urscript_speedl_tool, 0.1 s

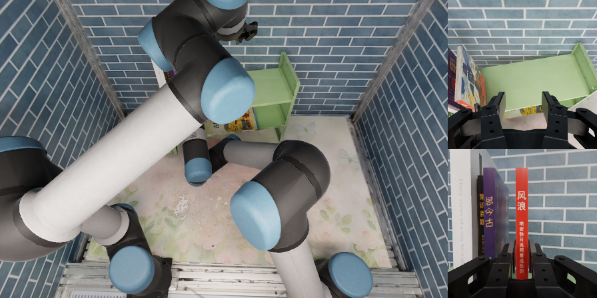R -130 605 629, -17 -16 97, 99 -2 17, 13. L 3 388 591, 1 76 65, 100 0 -2, 42. Camera 1000, -1 83 55, 100 2 0

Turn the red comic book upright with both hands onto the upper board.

speedl(in_tool([-0.018, -0.002, -0.003, 0.00, 0.00, 0.00]), a=5) # right
rq_move(255) # right
speedl(in_tool([0.000, 0.000, 0.000, 0.00, 0.00, 0.00]), a=5) # left
rq_move(128) # left
